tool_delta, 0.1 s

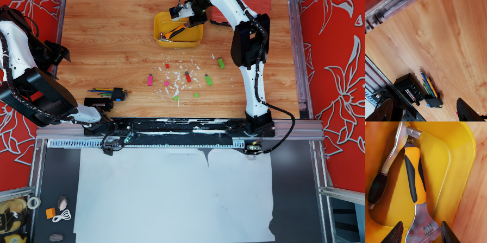R 28 754 598, -35 92 16, -27 -27 93, 47. L -452 680 335, 0 100 -1, 47 1 88, 78. Camera 843, 0 98 19, 100 0 0

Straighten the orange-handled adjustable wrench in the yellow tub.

R504505536495498501501 L500500500500500500501
